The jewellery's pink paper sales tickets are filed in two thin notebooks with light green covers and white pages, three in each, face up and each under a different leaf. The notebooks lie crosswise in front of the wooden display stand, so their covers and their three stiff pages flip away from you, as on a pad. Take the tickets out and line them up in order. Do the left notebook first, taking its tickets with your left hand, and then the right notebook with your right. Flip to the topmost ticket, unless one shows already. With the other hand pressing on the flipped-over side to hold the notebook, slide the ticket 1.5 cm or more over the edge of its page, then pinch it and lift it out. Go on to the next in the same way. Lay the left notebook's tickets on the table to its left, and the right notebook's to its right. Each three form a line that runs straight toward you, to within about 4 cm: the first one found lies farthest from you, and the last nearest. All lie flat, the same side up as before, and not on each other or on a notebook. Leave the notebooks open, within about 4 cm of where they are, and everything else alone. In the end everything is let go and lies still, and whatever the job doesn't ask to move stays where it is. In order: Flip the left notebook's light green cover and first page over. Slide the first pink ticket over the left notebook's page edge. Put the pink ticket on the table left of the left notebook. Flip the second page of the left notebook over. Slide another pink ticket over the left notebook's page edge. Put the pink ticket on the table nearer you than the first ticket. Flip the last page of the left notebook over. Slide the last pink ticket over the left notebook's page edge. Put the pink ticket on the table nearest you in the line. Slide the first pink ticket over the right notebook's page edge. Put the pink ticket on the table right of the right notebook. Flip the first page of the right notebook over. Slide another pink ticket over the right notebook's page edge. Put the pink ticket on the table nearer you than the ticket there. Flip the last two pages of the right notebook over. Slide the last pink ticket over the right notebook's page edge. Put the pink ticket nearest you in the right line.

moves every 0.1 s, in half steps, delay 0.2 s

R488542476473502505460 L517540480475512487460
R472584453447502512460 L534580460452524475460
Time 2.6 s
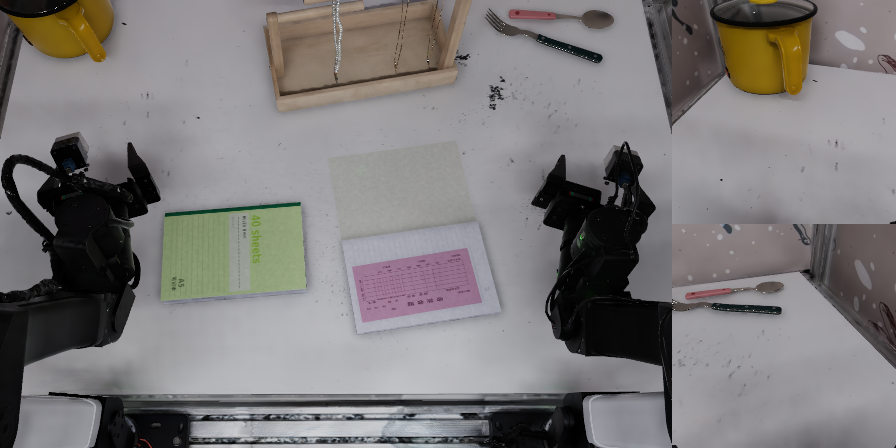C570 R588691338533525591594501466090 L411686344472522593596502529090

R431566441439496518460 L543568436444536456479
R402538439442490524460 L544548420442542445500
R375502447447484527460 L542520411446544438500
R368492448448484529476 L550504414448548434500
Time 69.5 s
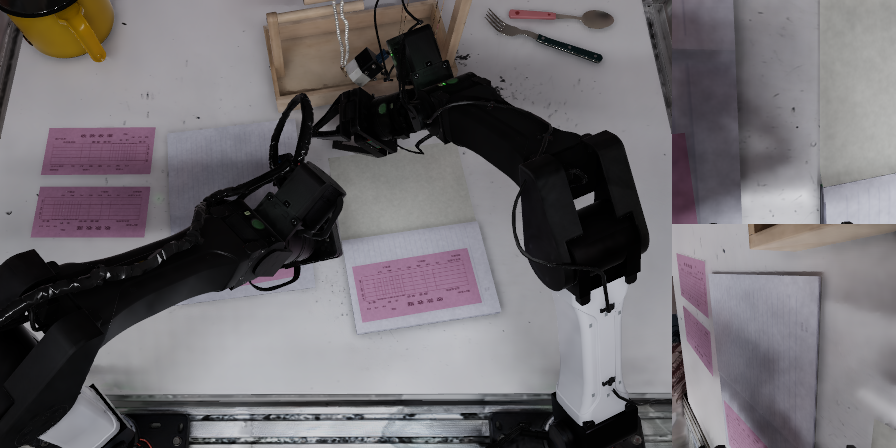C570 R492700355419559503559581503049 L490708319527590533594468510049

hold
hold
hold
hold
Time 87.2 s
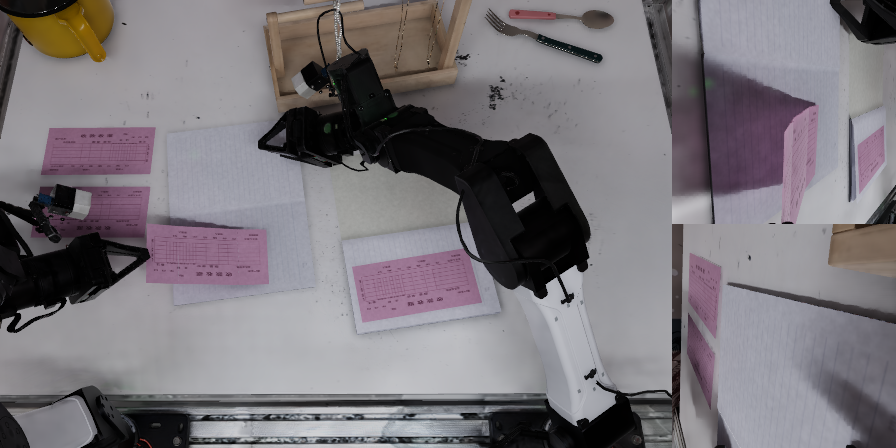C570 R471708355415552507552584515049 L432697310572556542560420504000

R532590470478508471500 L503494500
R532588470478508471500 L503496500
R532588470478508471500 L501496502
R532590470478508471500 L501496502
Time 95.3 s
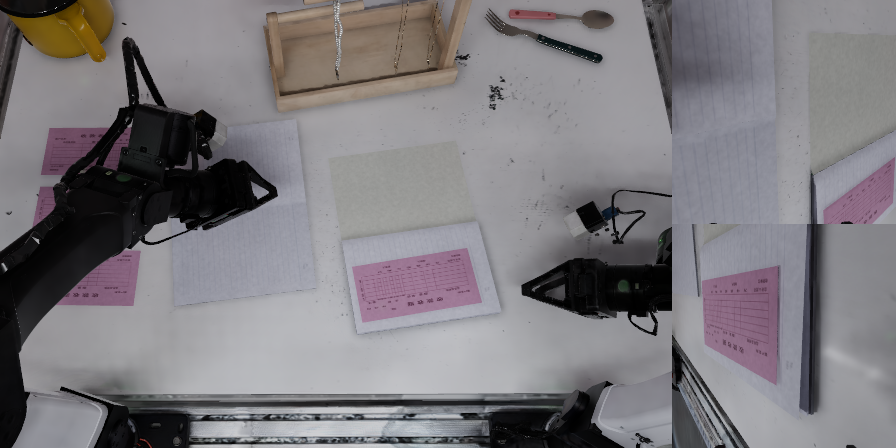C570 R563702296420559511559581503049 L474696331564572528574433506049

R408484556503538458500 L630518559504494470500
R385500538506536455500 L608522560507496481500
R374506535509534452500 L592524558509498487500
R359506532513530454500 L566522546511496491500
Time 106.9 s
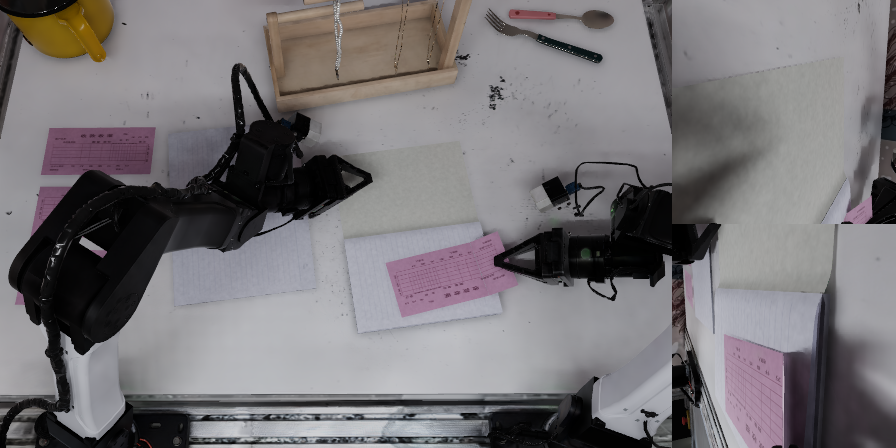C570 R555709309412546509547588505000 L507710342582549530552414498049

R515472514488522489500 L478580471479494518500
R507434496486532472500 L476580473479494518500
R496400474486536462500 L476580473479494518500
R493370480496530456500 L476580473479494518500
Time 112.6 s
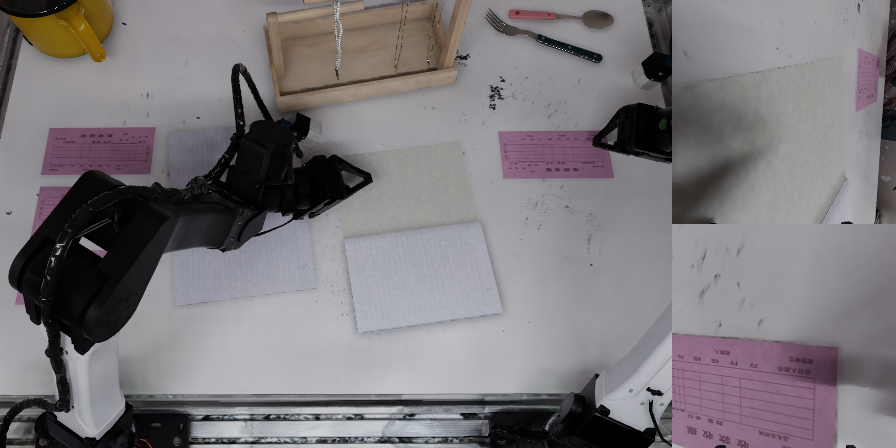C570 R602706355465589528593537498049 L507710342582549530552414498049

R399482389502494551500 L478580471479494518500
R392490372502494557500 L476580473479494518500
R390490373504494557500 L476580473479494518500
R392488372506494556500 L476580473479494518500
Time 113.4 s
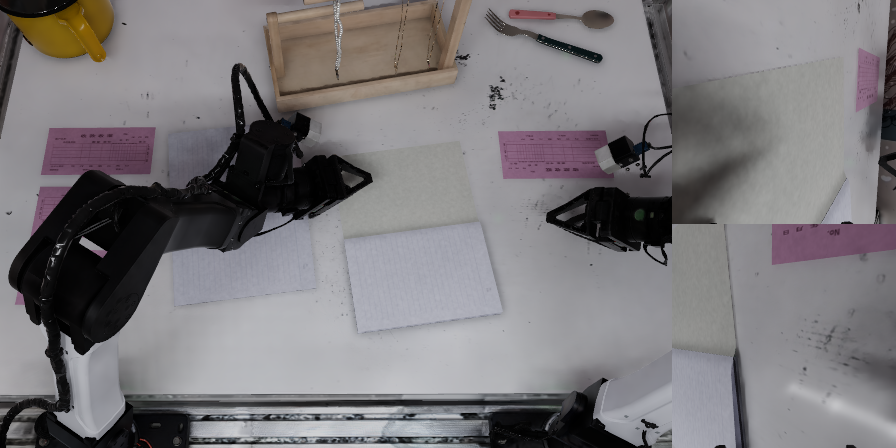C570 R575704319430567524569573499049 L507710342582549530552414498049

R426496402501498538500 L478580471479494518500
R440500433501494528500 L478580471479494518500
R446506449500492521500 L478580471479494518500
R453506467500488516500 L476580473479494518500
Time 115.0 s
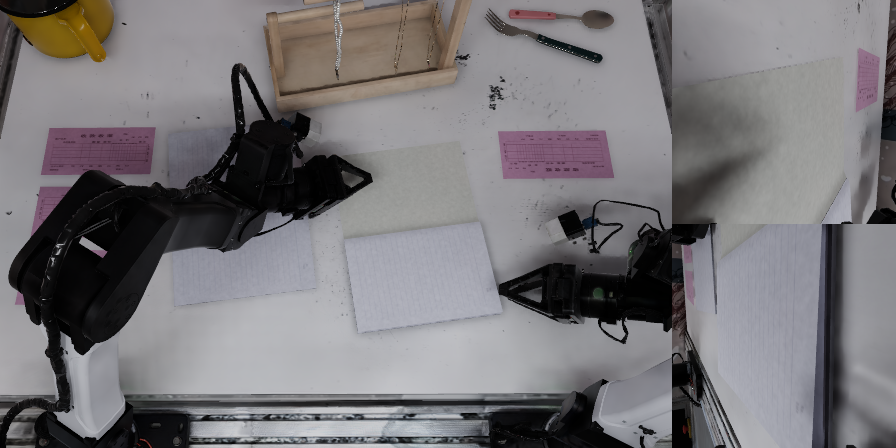C570 R556707297413547516547588502049 L507710342582549530552414498049

R499500496 L476580473479494518500
L476580473479494518500
L478580471479494518500
L476580473479494518500
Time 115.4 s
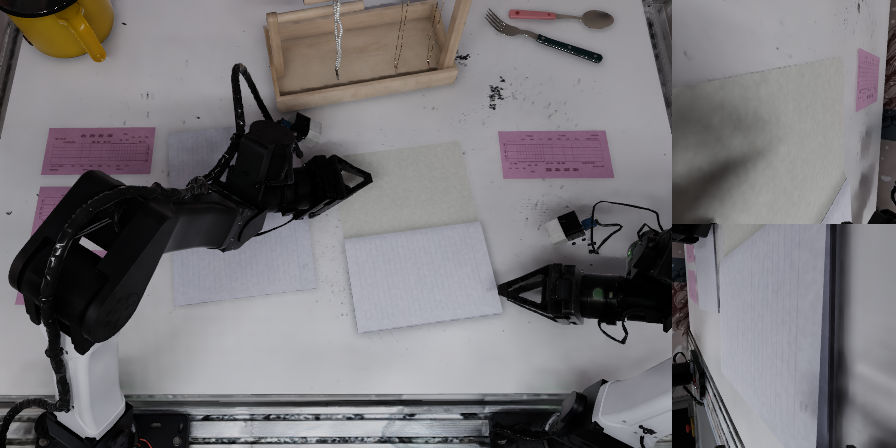C570 R556707296412546516547588501049 L507710342582549530552414498049

L476580473479494518500
R496500498500498500500 L476580473479494518500
R490500495500494500500 L478580471479494518500
R486500493502492499500 L478580471479494518500
R483500493502490499500 L476580473479494518500
R483500493502490499500 L476580473479494518500
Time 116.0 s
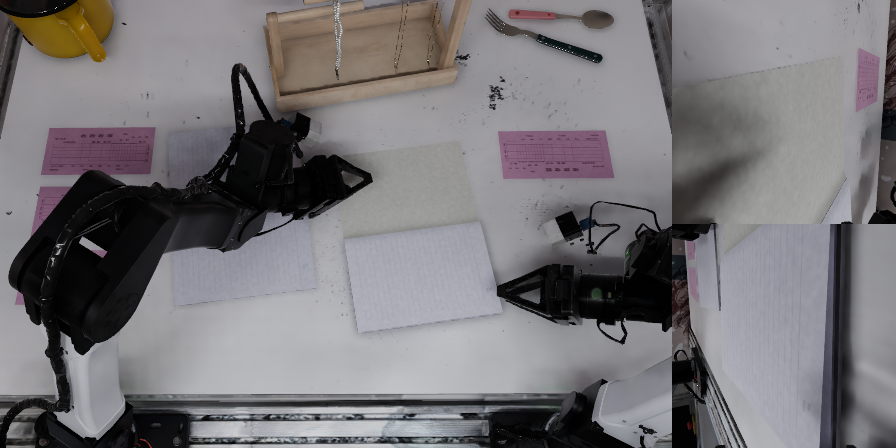C570 R555707296412546513546589502049 L507710342582549530552414498049

R485500495502490499500 L476580473479494518500
R486500496502490499500 L478580471479494518500
R486500496502490499500 L478580471479494518500
R487496498502492499500 L476580473479494518500
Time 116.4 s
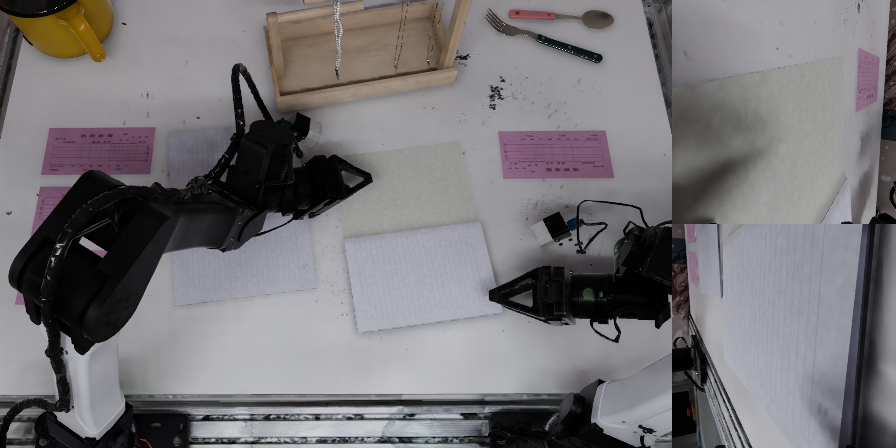C570 R552707294411545509546589504049 L507710342582549530552414498049

R490492501 L476580473479494518500
R492482507 L476580473479494518500
R494474511 L478580471479494518500
R493454522 L476580473479494518500
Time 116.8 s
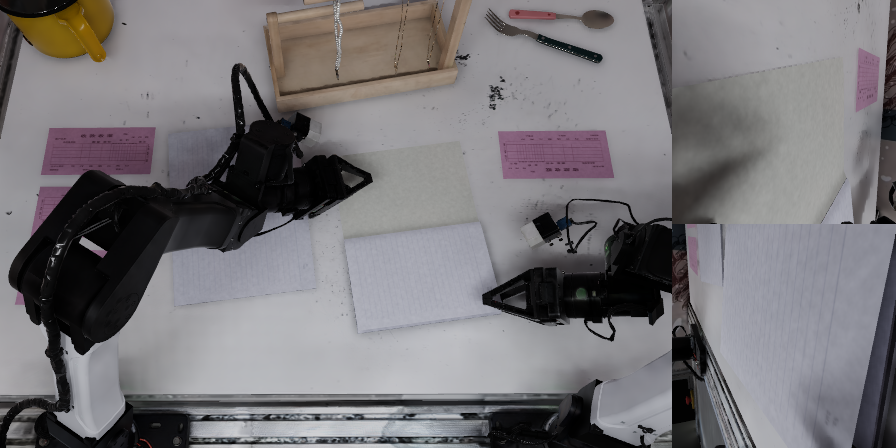C570 R550707293411545504546589506049 L507710342582549530552414498049

R493440532 L476580473479494518500
R496440535 L476580473479494518500
R496448530 L478580471479494518500
R497466515 L478580471479494518500
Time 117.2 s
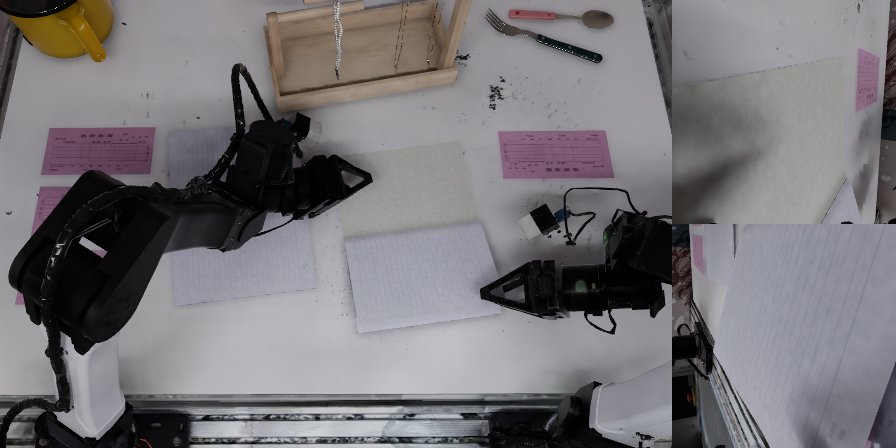C570 R549702295411546504546588508049 L507710342582549530552414498049

R499478511 L476580473479494518500
R501484510 L476580473479494518500
R502486511 L476580473479494518500
R502488514 L478580471479494518500
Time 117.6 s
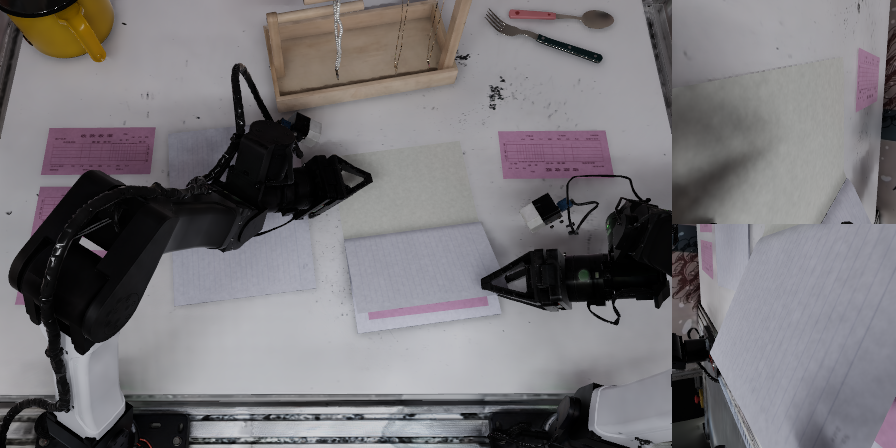C570 R548698296411546503546589505049 L507710342582549530552414498049

R502488514506502498500 L476580473479494518500
R503490513506500498500 L476580473479494518500
R502492509 L476580473479494518500
R501498504 L478580471479494518500
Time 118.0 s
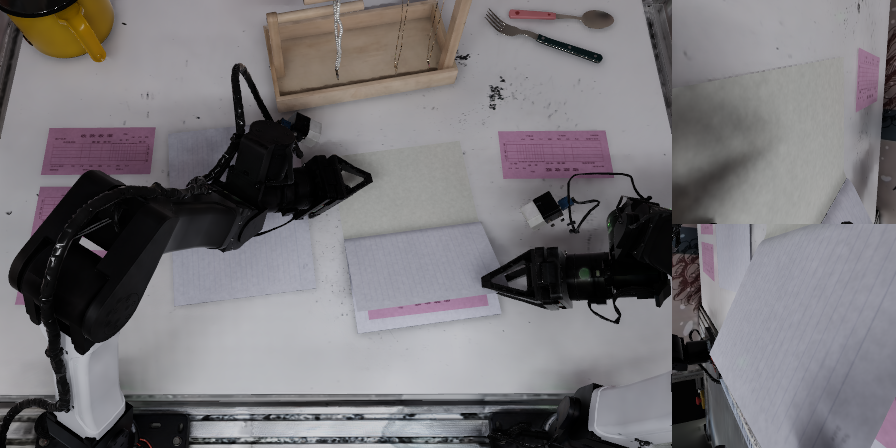C570 R548697297411546504546589505049 L507710342582549530552414498049

L478580471479494518500
L476580473479494518500
L476580473479494518500
R500502500498502501500 L491540489476494518500
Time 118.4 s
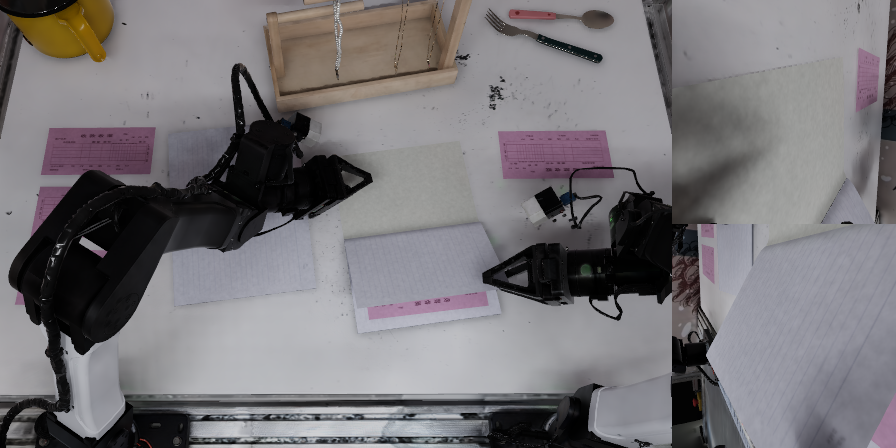C570 R548696298411546505546588507049 L507710342582549530552414498049

R501502502496504501500 L505502506474494519500
R500492516488512495500 L504488505474496519500
R498482528482518489500 L500474497483496514500
R490452553494516487500 L483468483494502508500
R486428573506512482500 L472458479501504502500
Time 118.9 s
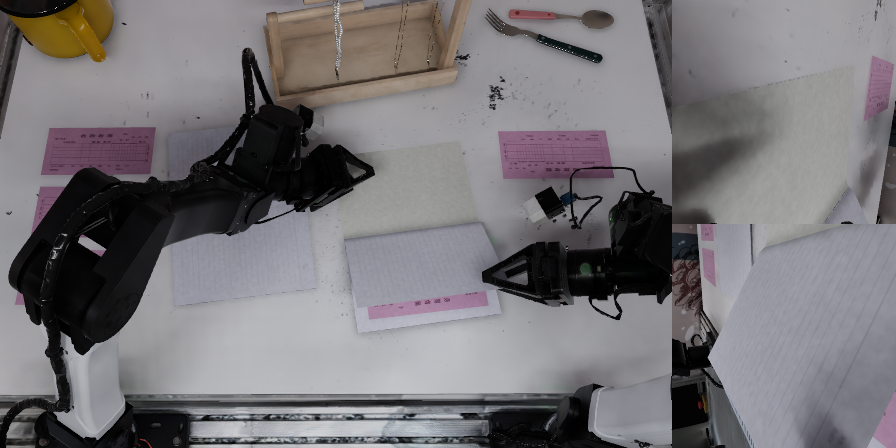C570 R548695299412547505547588500049 L507709344578557526557418507049

R487428607508508485500 L444458477506504500500
R489440634508506488500 L416472470
R492476650503506492500 L409484471
R493506651499504493500 L418488476503502500500
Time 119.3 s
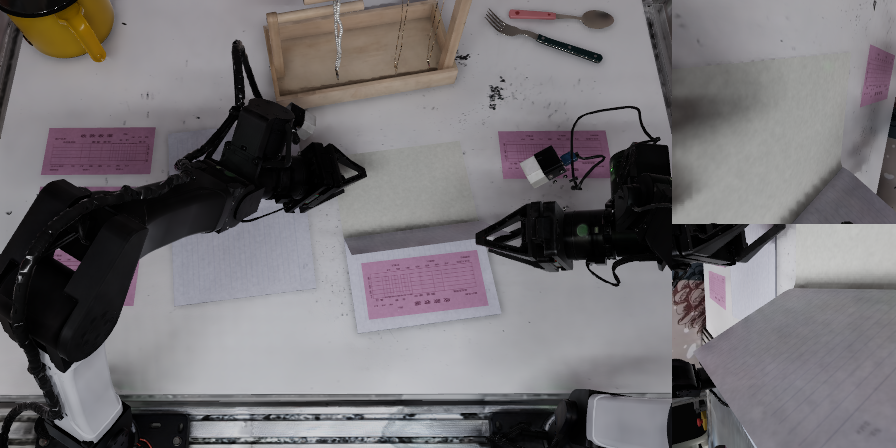C570 R544680313414551510551586505049 L499704340577558525559419508049

R497536632499506490500 L447486482
R500548619505506488500 L467486486504502499500
R503552561507506481500 L487488491
R504552517508506475500 L496492490
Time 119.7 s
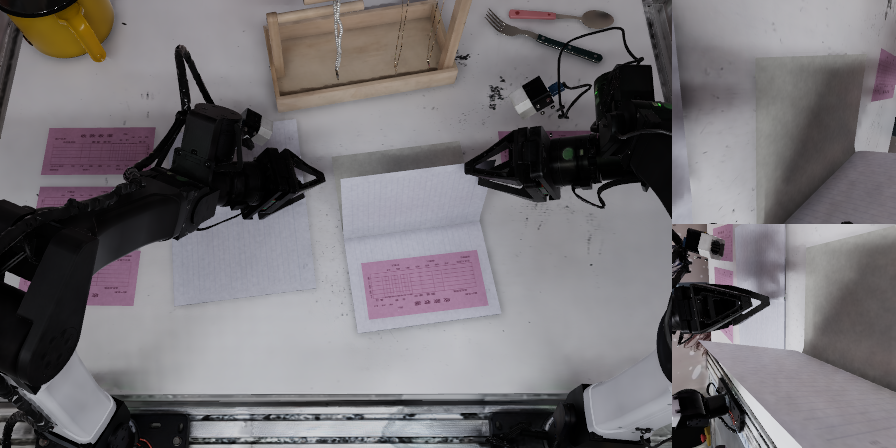C570 R542681333415552510552585503049 L487703338576559526559420509049

R509546455507510465500 L500492494
R512542413506514458500 L502492496
R505534398511522448500 L502490496
R495532409517530443500 L502490496
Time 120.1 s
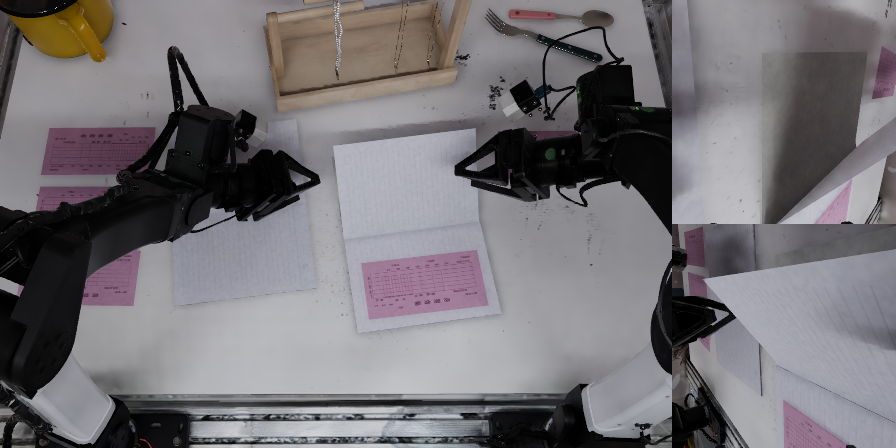C570 R541688326421561510561579501049 L487703338576559526559420509049

R463546429520530443500 L500490497
R437552449521530445500 L502494499
R409558471521524450500
R393558484522522455500
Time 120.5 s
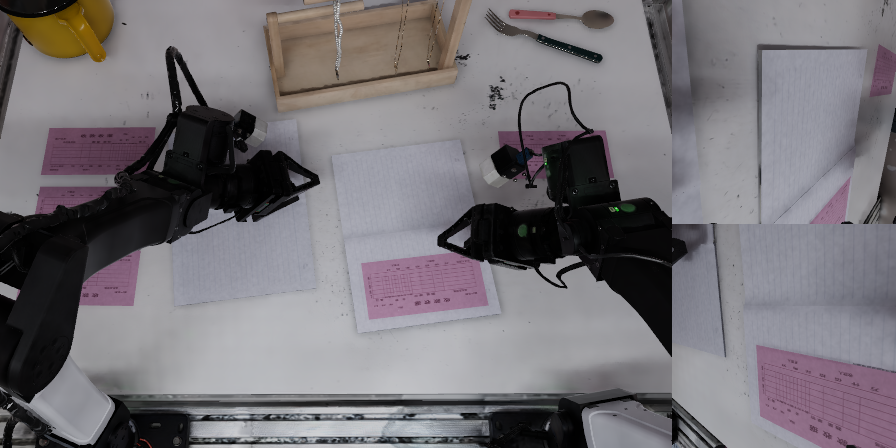C570 R531692304439578515579561505049 L487702337577559526559420508049

R391556502520520462500
R387554513518518466500 L503498503
R399534537520518475500 L503498503
R403514547524514485500
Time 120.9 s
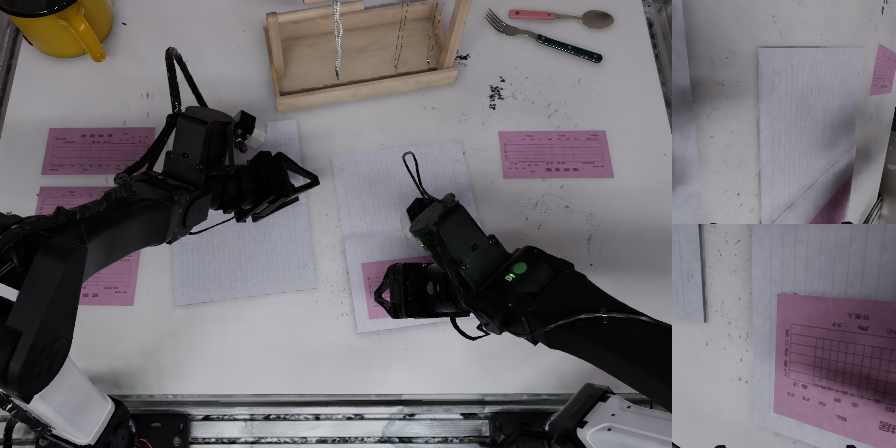C570 R512704292459590511591540511049 L486702337577559526559420508049

R430504550523514493500
R450504543519512497500
R475502538517510498500
R483500536516510500500
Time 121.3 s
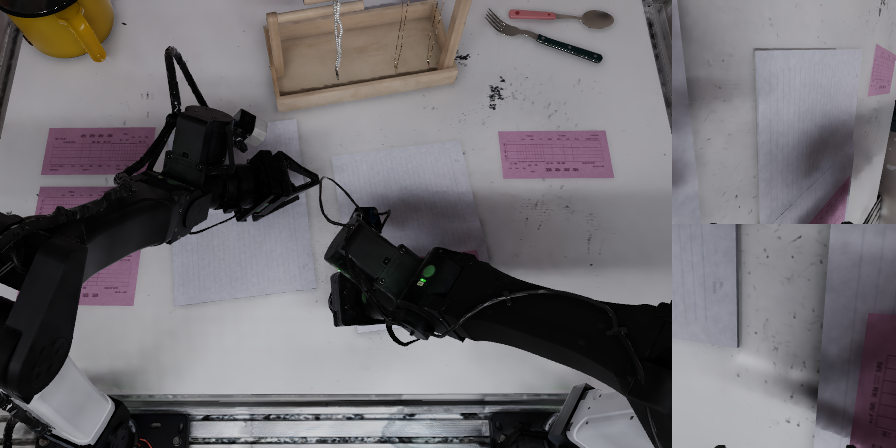C570 R500706293465593515594533512049 L487702337577558526559419507049

R488498535514508501500
R489498533514508501500
R489498533514508501500
R491500532514506501500
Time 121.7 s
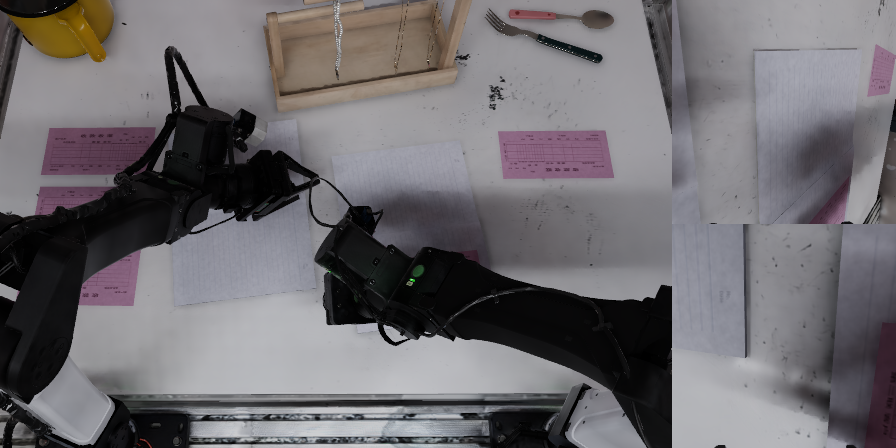C570 R499707294466593516594532511049 L487702337577558526559419507049

R489498528511506501500
R493498519510504502500
R496496514506502500500
R500498506
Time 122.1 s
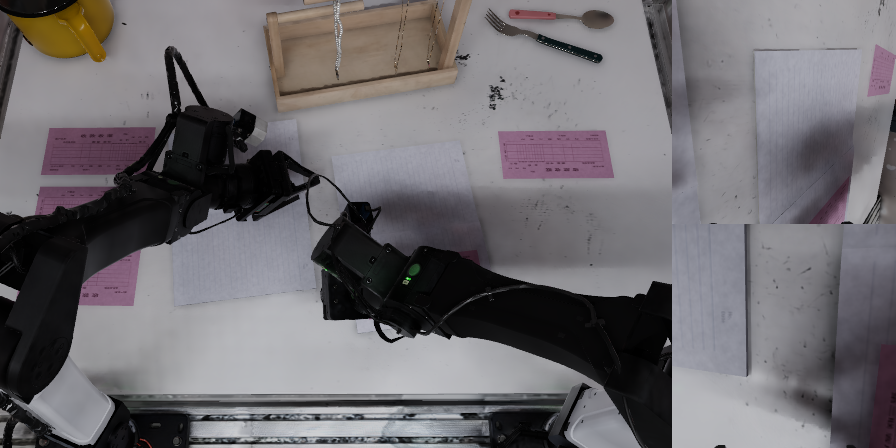C570 R498707297467592521594532511049 L487702337577558526559419507049

hold
hold
hold
hold
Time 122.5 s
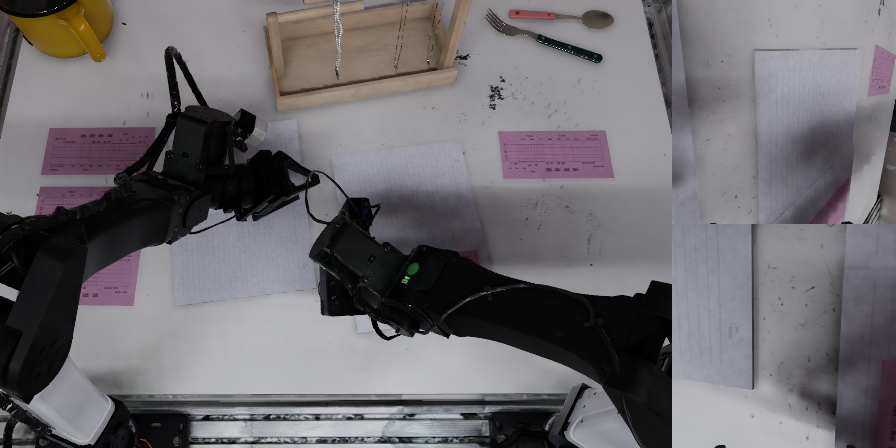C570 R497706298466591523594532511049 L487702337577558526559419507049

R502510499500500503500 L518502511500496500500
R503516497 L535504522502492499500
R505526496 L566512530500492500500
R509538492 L593520531498496501500
R516542488 L591522529500498500500
R522538486496500495500 L582520527502498499500
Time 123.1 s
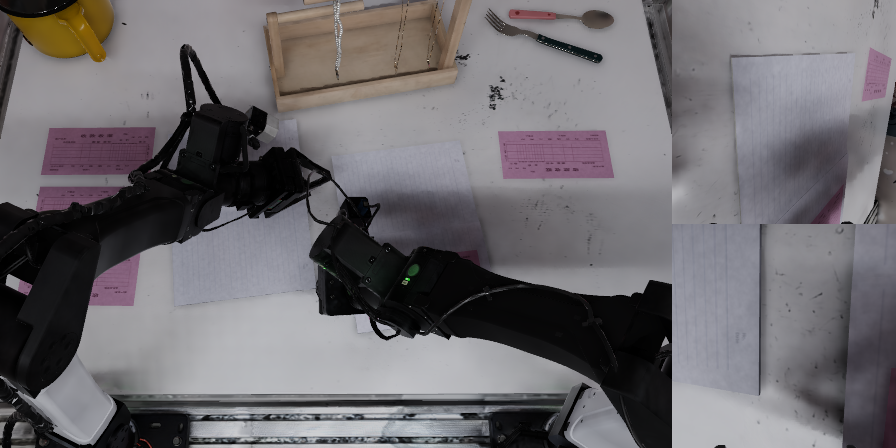C570 R497708298465591524594534511049 L495703339577558526558419507049

R521526487 L549526523
R513518491 L527534522503494500500
R512514492 L512538516504494499500
R512514492 L506538516507496496500
